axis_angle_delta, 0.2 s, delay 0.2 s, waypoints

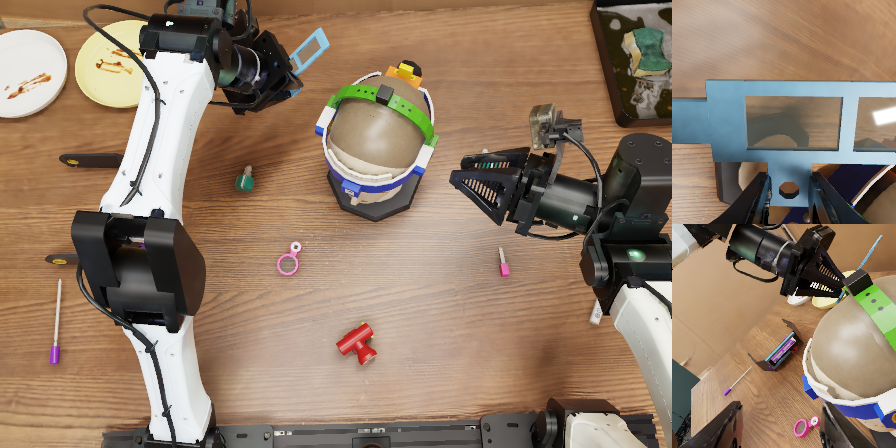R 310 -113 269, 42 90 -14, 69 -42 -60, 38. L 495 105 182, 28 -49 -82, 34 -75 57, 20. Camera 36 34 888, 33 1 -94, -3 -100 -3

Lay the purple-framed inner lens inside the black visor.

right position: -2.9 3.1 1.0; rotation: 0.53 0.71 0.46 15.6; gripper: 3.8
left position: -3.1 -3.9 7.0; rotation: -0.95 0.21 0.21 15.5; gripper: 1.3
